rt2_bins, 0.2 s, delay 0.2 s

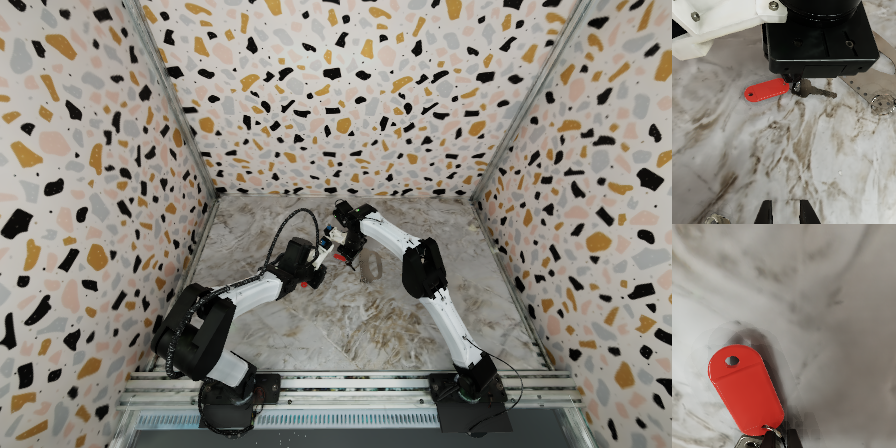R 420 4 17, 5 10 -99, 81 -59 -2, 7. L 328 96 93, 54 -48 -69, -66 -75 0, 15. Camera -144 77 874, 64 -3 -76, -1 -100 3

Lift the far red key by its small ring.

0 127 128 128 128 128 128 248 128 128 128 128 128 128 218
